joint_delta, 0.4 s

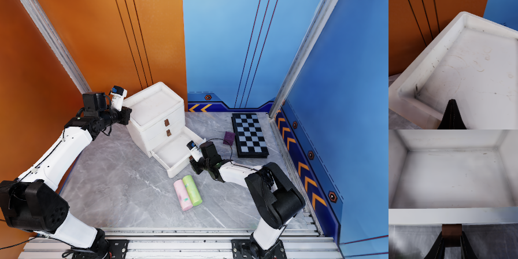R joints 31 102 50 9 -11 -10, 366 -53 54, 52 52 -67, 71 -71 0, 20. L joints -4 96 88 -24 13 9, 492 232 281, 82 -28 -49, -33 -94 -1, 0. Camera -58 -63 795, 65 0 -76, 0 -100 -1

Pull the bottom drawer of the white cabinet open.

R501488499477499501480 L500507497480494500501
